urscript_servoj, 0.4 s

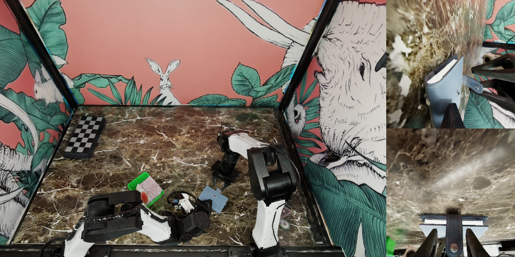R joints 14 110 71 -65 -17 45, 260 -189 40, -31 21 -93, -55 -83 -1, 35. L joints -78 125 54 38 -39 -112, 193 -147 25, 74 -52 -43, 36 -24 90, 0. Camera -128 -75 881, 63 -1 -77, 0 -100 1
servoj([0.2455, 1.9197, 1.2319, -1.1382, -0.2948, 0.7787]) # right
rq_move(159) # right
servoj([-1.3573, 2.1803, 0.9472, 0.6583, -0.6831, -1.9586]) # left
rq_move(255) # left

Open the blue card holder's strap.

servoj([0.2441, 1.9220, 1.2301, -1.1486, -0.2951, 0.7773]) # right
rq_move(157) # right
servoj([-1.3622, 2.1810, 0.9447, 0.6332, -0.6590, -1.9569]) # left
